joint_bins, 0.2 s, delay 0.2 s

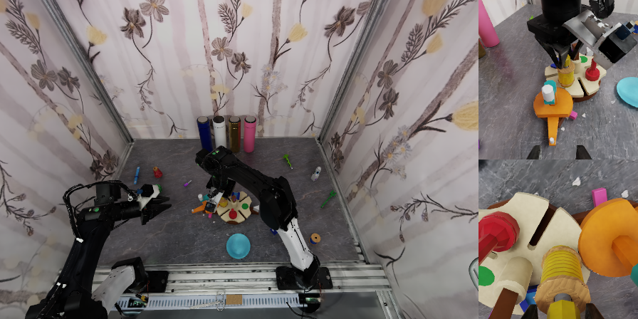R joints 46 125 119 -84 1 -112, 290 0 126, -1 -2 -100, 37 93 -2, 33. L joints 13 53 42 -48 65 60, 214 196 211, 40 -83 -39, -91 -40 -7, 25. Camera -141 -59 877, 64 -1 -77, -2 -100 0

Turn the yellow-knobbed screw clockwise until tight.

128 128 128 128 128 128 85 128 128 128 128 128 128 65
